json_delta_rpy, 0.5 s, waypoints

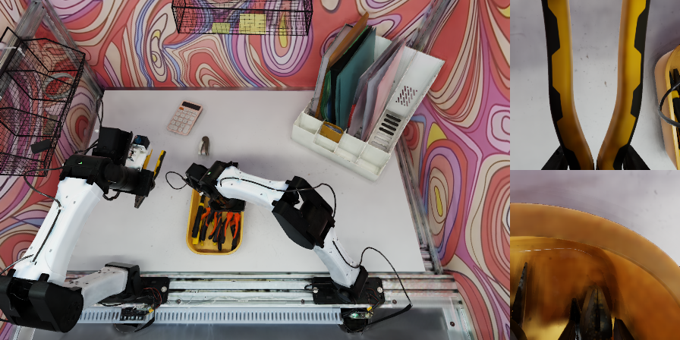R 247 24 27, 15 -15 -98, -13 -98 13, 28. L 254 262 175, 34 -9 -94, -22 -97 1, 40. Camera -110 -45 933, 47 0 -88, 0 -100 0

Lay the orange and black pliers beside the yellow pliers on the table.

{"right": {"position": {"x": -6.6, "y": -5.3, "z": 24.0}, "rotation": {"roll": -1.5, "pitch": 1.5, "yaw": -0.4}, "grip": 0.00}, "left": {"position": {"x": 0.0, "y": 0.0, "z": -0.1}, "grip": 0.00}}
